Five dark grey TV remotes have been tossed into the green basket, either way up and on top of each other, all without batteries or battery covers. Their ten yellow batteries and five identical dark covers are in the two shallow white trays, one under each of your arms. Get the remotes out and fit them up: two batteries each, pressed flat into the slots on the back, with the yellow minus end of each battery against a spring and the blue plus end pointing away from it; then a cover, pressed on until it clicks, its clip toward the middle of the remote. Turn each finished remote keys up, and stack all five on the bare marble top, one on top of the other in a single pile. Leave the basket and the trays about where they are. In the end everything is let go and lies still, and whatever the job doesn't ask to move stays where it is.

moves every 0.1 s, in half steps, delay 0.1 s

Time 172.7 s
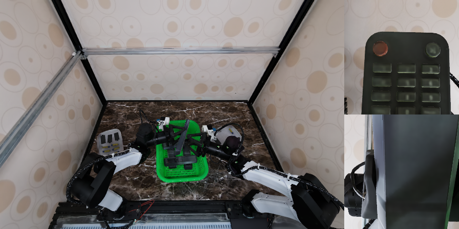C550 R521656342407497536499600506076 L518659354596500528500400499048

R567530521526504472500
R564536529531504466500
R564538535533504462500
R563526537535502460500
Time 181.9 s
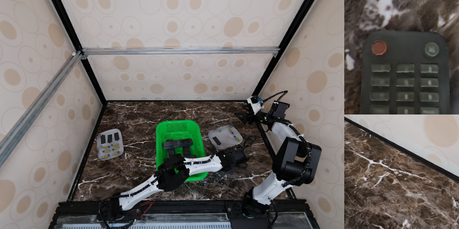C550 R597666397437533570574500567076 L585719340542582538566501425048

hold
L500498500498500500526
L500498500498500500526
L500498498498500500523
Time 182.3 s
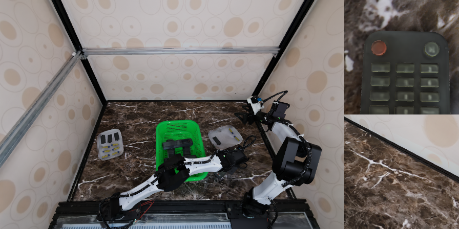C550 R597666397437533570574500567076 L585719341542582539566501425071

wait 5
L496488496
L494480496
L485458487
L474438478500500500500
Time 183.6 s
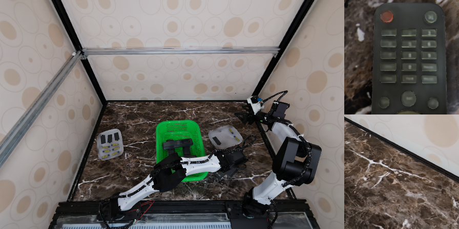C550 R597666397437533570574500567076 L580710335541583537565501424072

L481454489
L482478495
L486484501
L490480501
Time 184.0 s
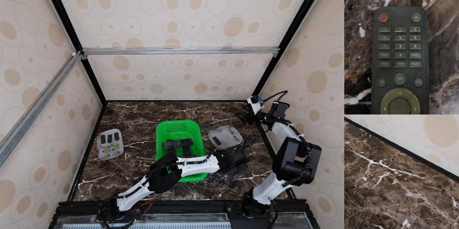C550 R597666397437533570574500567076 L579707334542583537565501424072

L490480501
L490480501
L492480501
L496478500
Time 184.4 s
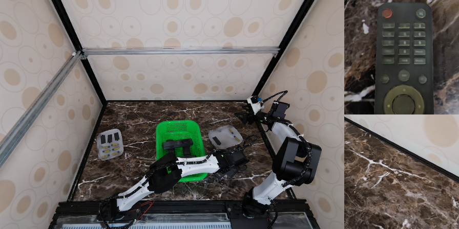C550 R597666397437533570574500567076 L577707334541583538566502425072

L500480500
L500490498
hold
L500508498
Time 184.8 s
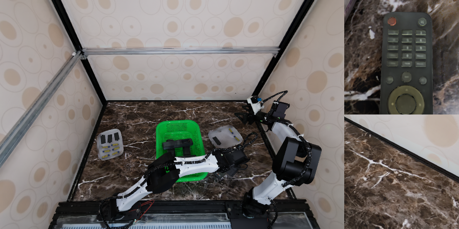C550 R597666397437533570574500567076 L578703334542582539567502425072

L500508500
L500506500
L500506500
L500506500
L500506500
L500506500
L500506500
L500506500
L500506500
L500506500
L500506500
L500506500
L500506500
L500492500
L498480500498498500500
L496450500
L498418500496496496500
L502414502497496492500
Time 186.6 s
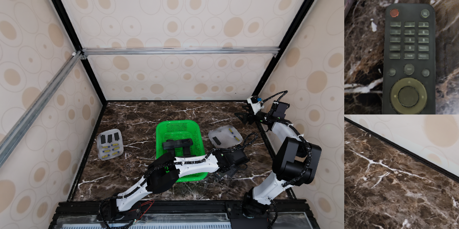C550 R597666397437533570574500567076 L577701334540583539567502426072

L484410501497494492500
L460412499496494494500
L458410497497494492500
R492502495498498498489 L442414502497494490500
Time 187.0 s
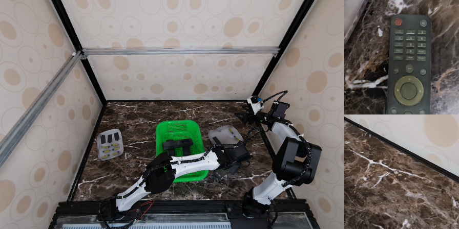C550 R597666397437533570574500567076 L574692333540583539568501427072

R487504491498498496489 L427432507497494488500
R481506487496496496494 L415452510497492490500
R466510477492492495500 L419456512499494486500
R452510468492488493500 L429452513501494482500
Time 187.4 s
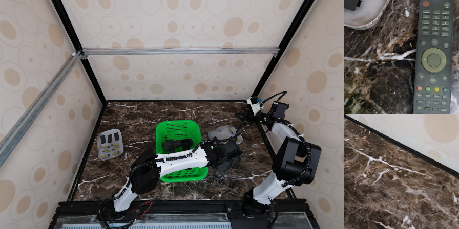C550 R597669397437536569574501567065 L559687333538584538571500430072

R439510459491486491500 L429452511503496480500
R446502464495488492500 L455454511503498482500
R443496458495486488500 L453456513505498482500
R435498453495484486500 L449460512505498482500
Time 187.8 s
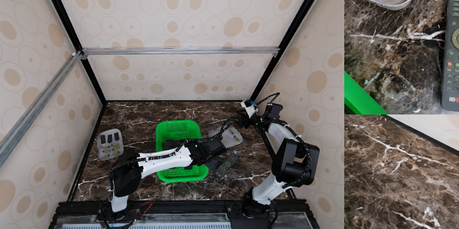C550 R590672392434541563570503571065 L548683334541582540573497432072

R424506444491480485500 L427468511505498484500
R437504451493484487500 L447462510505500486500
R439504451491484487500 L449458512507502484500
R438504449491482485500 L447460512509502485500
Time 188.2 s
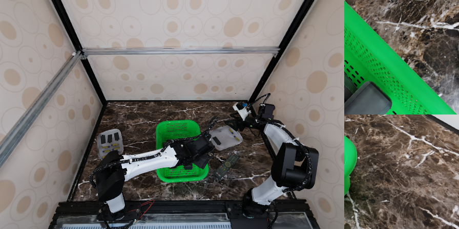C550 R580675386432548556565503576065 L536681336542580542575495434072

R426504442489480483500 L427470509509500487500
R440500449493482485500 L445468510507500488500
R442498448493484485500 L449464510509502487500
R442498448493484483500 L445468510509502487500
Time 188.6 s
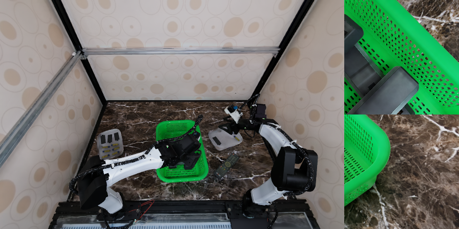C550 R570676380431555547558503582065 L524679337544578545577494436072

R428498441491480481500 L425474509509502489500
R444496450493482483500 L445472506509502489500
R448496450493484483500 L449468508511504489500
R446494450495482482500 L443472508511504491500
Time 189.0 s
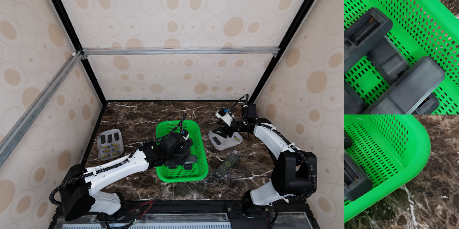C550 R560678373431563537550504587065 L512677338545576548578493438072

R434488445495478480500 L425476509511502491500
R445482454499482484500 L445474506511502491500
R451478458501484482500 L448476504511504493500
R447478458501482482500 L442482504510506495500
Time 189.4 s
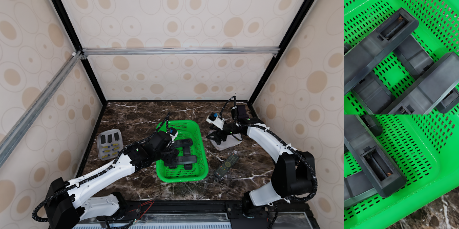C550 R551681366434570527541504591065 L501675339546572552580493440072

R433476451501478480500 L423484504510504495500
R449476462501482484500 L446482500510504497500
R455486463501484482500 L450480496510508497500
R453496462499484480500 L446486498510508497500
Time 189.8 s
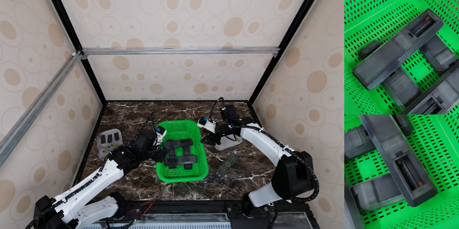C550 R541680360438576519531501595065 L490672341546568557581494442072

R441502456500480478500 L426490501510504497500
R433514453498476478500 L422484500512504497500
R441524458498478476500 L426480499514508497500
R447528462498480476500 L434484497512510499500
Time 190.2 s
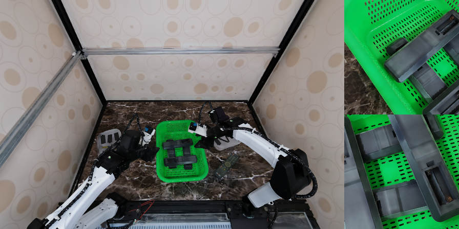C550 R531683353445583511518499598065 L474671343542565563585496447072

R447532462500478474500 L442488494512514499500
R446530464502476476500 L454488493512516499500
R452528468504478478500 L462488493510516499500
R469516480503484484500 L485488491508516499500
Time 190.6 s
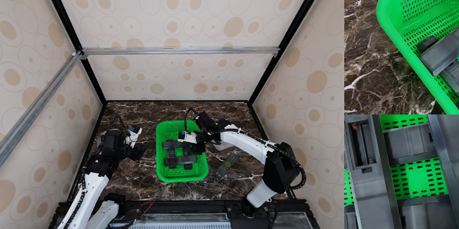C550 R522691347454589504505499600065 L461670344540562567587498450072

R475510484505486486500 L495488492508516499500
R477506486505486488500 L496486494510516499500
R473506484505486488500 L494484496510512499500
R475506482503486490500 L494486498510510499500
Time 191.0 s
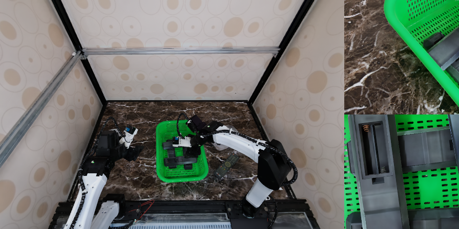C550 R518694344460592502499497600065 L458670344541561567586499448072

R481504487503488492500 L500486496508510499500
R485500489502490494500 L500486498508510497500
R485498489502490494500 L500488498506510496500
R483498489502488494500 L498486498506508498500
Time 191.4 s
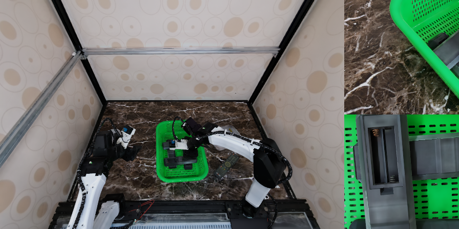C550 R516697343463593501496497600065 L456669344542560568585500448072

R481498487502488494500 L500486498506508498500
R483496489502490494500 L502484498508508499500
R489494489502492496500 L504484500508508497500
R492490493500494496500 L506484500506508496500
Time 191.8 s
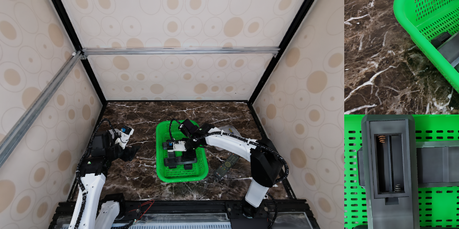C550 R514698342465594501493496600065 L455670344542560568585500448072

R494490494500494498500 L508486501506508496500
R494490494500494498500 L508486499506508498500
R494490494 L508484499506508498500
R496492494 L508486499506508498500
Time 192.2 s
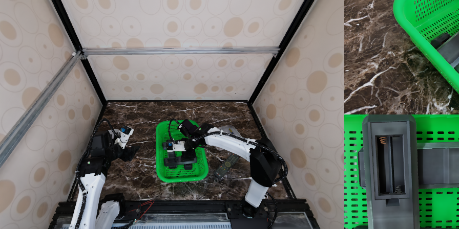C550 R514697342465594501492496600065 L455669344543559568585500447072

R498494496 L508486501506506498500
L506486500504504498500
L502490502
L502492502
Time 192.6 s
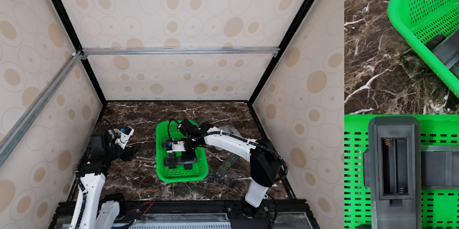C550 R514696341466594500490496599065 L456669343545558567583500444072

L500490502
L500492502
L500496502
hold
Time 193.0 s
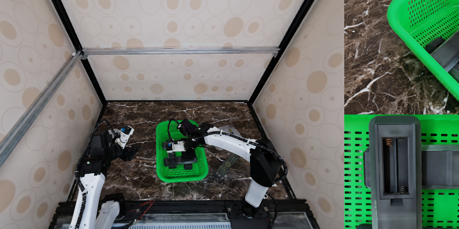C550 R514696341466594500490496599065 L456668344545558568583501444072

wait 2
R498512502
R498522502
R498546502500498500500
R500562500
R502564498
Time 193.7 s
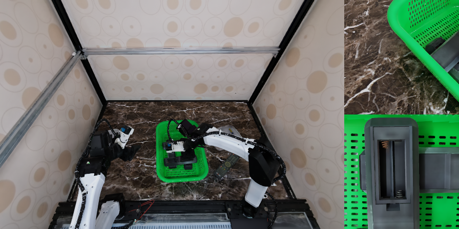C550 R513700342466594500490496599065 L456668344545558568583501444072

R502558500498498498500
R498544504
R498540502500498500500
R502538498
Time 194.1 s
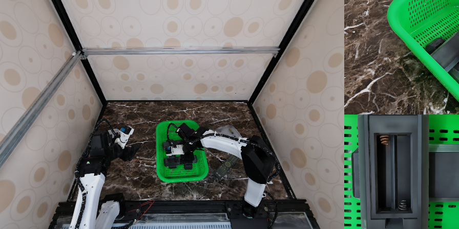C550 R513707342467595499489497599065 L456668344545558568583501444072

R504530498
R504528496498498498500
R504526496
R506530496496500496500
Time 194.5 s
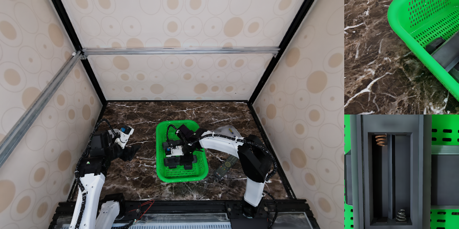C550 R513710342468595498488498599065 L456668344545558568583501444072

R506528496
R506526496
R506520496
R506516496
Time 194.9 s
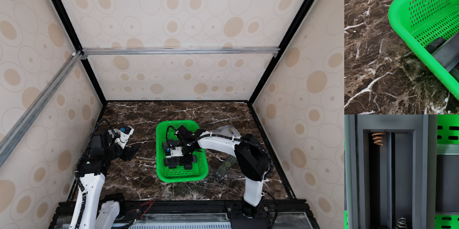C550 R513713342469595497488499599065 L456668344545558568583501445072

R508516495
R508516495
R511516493
R511516493
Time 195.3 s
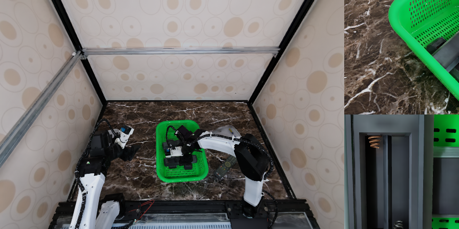C550 R513713342469595498488498599065 L456668344545558568583501445072

R508512495
R504506498
hold
R502502500498500500460
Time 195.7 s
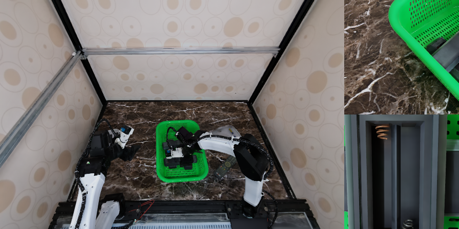C550 R513714341469595497488499599065 L456668344545558568583501445072

R502500500498500498460
R502500500498500498460
R500500500498500498460
R502500500498500498460
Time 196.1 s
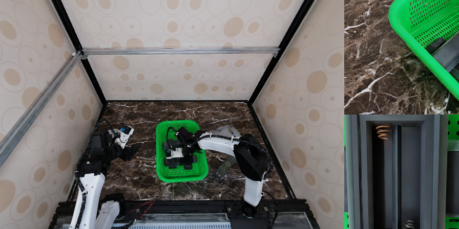C550 R513714341469595497488499599048 L456668344545558568583501445072

hold
hold
hold
hold
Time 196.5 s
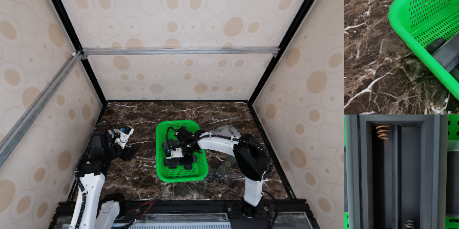C550 R513714341470595496488500599048 L456668344545558568583501445072

hold
R500488500
R500476500
R500466500
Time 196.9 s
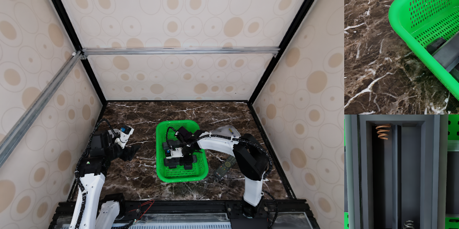C550 R514714341471596496488501599048 L456668344545558568583501445072

R498458502502500504490
R496434506506500506490
R494410506509500511490
R492374505511502513490
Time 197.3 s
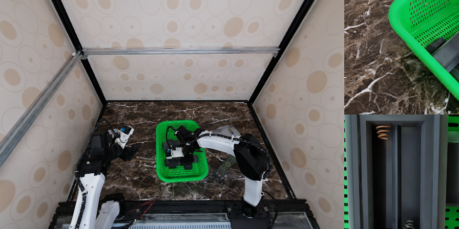C550 R515711340473596493488504599048 L456668344545558568583501445072

R492348505513502515490
R496330506513510515490
R502330500511516513490
R527348492506526506490
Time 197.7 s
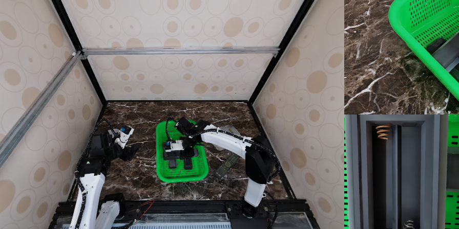C550 R513691343468595499490497599048 L456668344545558568583501445072

R545364487502534504490
R573398487500538502490
R589424488500538504490
R589444494502534504490
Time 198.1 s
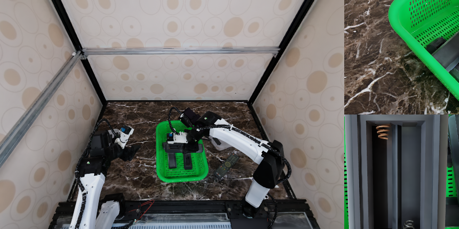C550 R519676342468595504504498600048 L456668344545558568583501445072

R591464495504532504490
R589476494504528504490
R592482497504528504490
R568480499506522506490
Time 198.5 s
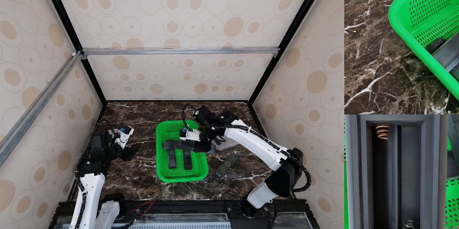C550 R534674341470595507520499598048 L456668344545558568583501445072

R566478499508520507490
R572480497508520507490
R586482498506524506490
R566480497508518507490
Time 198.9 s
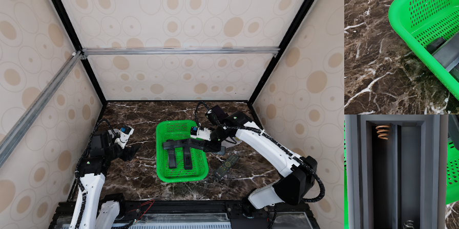C550 R547673342472595510532499595048 L456668344545558568583501445072

R563482495508516507490
R567486493508516507490
R583488492506520506490
R563484493508514507490
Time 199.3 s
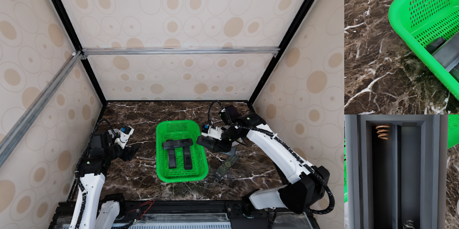C550 R559673342474595514543499590048 L456668344545558568583501445072

R557482490508512507490
R561486490505512508490
R577488492505516508490
R559488492506512506490
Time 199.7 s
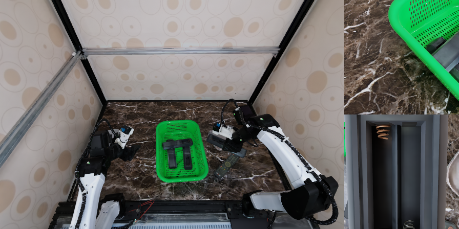C550 R571672343475595517554499584048 L456668344545558568583501445072

R553488488508510507490
R557488488508510507490
R575488489508516507490
R555488492508512505490
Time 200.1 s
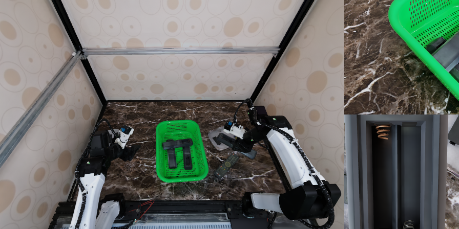C550 R584672343477595519562500578048 L456668344545558568583501445072

R551490492508508505490
R555488492510510507490
R573488493510516507490
R552488496508510505490
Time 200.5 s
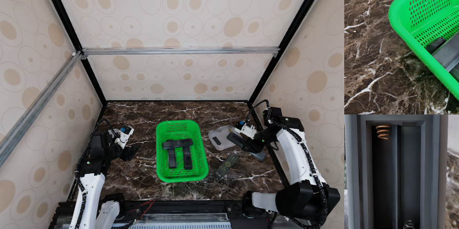C550 R596672342478595522571500571048 L456668344545558568583501445072

R550488500508508505490
R556486504510510505490
R574482505512516503490
R556482506512512501490
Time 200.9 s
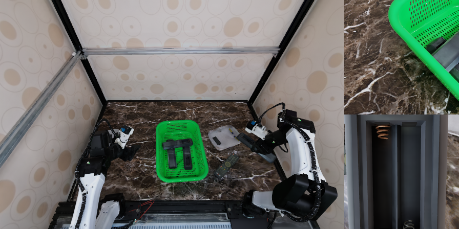C550 R607673341479595523577502563048 L456668344545558568583501445072

R552492508512512501490
R556502508510516501490
R555506510512518501490
R547528511512520501490
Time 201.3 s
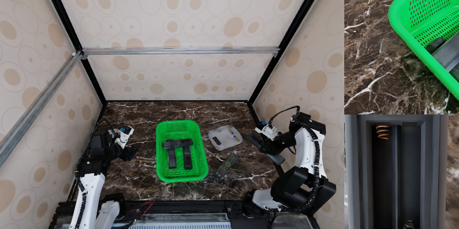C550 R617675340481595524583503555048 L456668344545558568583501445072

R533548514512522499490
R523556514510522501490
R517562515512524499490
R514564521514526495490
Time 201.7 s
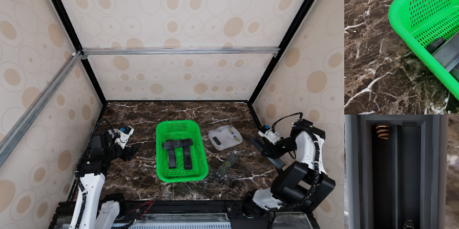C550 R620685340482595524588505547048 L456668344545558568583501445072

R513574519514528495490
R512546521515524493490
R518542525517524489490
R518546527517526487490
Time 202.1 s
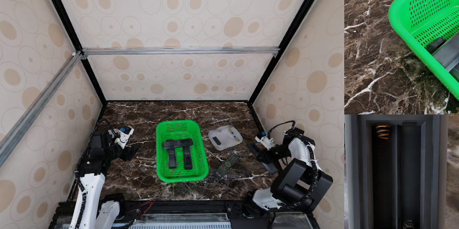C550 R620697340483595525593507537048 L456668344545558568583501445072

R514566521515528489490
R512566521515524491490
R516556525517522489490
R520544530517518489490
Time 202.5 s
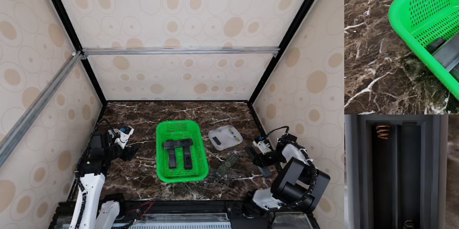C550 R620710339487595527596506526048 L456668344545558568583501445072

R516530527515514491490
R516522527513510491490
R512518523513506493490
R509518519511504493490
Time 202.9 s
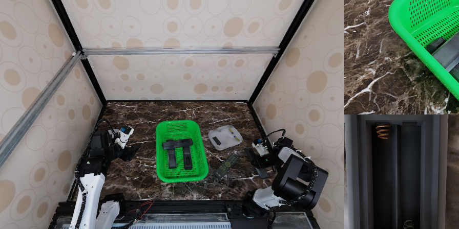C550 R621716340490595529598504522048 L456668344545558568583501445072

R507516515510504495490
R507510515510504495490
R505508514510502495490
R505508514508502495490
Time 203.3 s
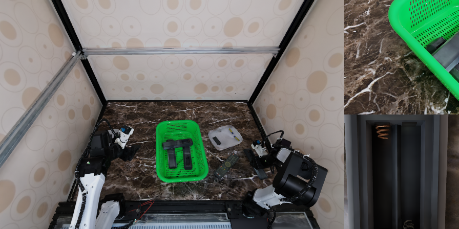C550 R622719341491595530598503521048 L456668344545558568583501445072

R503510512508502495490
R503508512508502497490
R503506510508502497490
R503500510508502497490
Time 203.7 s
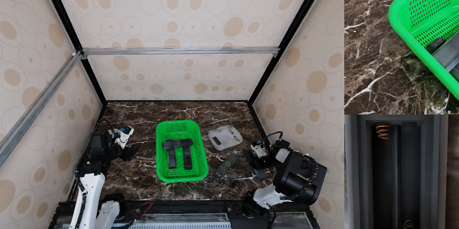C550 R622721341491595530598503521048 L456668344545558568583501445072

R503500510508502497490
R503500510506502496490
R501500508506502496490
R501500508506502496490
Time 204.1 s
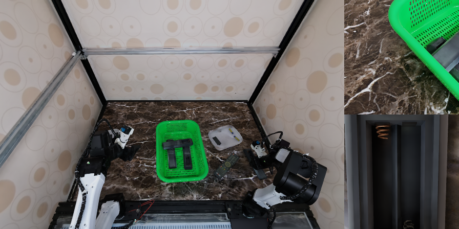C550 R622721341491595531598502521048 L456668344545558568583501445072

R501500508506502496490
R500500506506502498490
hold
hold
